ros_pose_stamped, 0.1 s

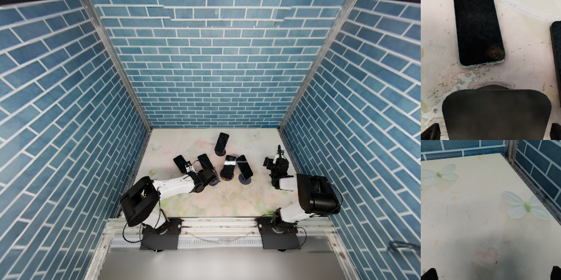R 372 -387 82, 86 -31 -42, -31 -95 6, 93. L 256 159 75, 62 29 -73, 45 -89 3, 91. Camera -115 51 871, 64 -1 -77, -1 -100 0
right_pose: {position: {x: 0.3718, y: -0.3867, z: 0.0819}, orientation: {x: 0.833, y: -0.117, z: 0.529, w: 0.110}}
right_gripper: {position: 0.0932}
left_pose: {position: {x: 0.2564, y: 0.1595, z: 0.0748}, orientation: {x: -0.903, y: -0.218, z: -0.362, w: 0.073}}
left_gripper: {position: 0.0911}

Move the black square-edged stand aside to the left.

right_pose: {position: {x: 0.3719, y: -0.3867, z: 0.0822}, orientation: {x: 0.833, y: -0.117, z: 0.530, w: 0.110}}
left_pose: {position: {x: 0.2565, y: 0.1577, z: 0.0700}, orientation: {x: -0.907, y: -0.219, z: -0.353, w: 0.071}}
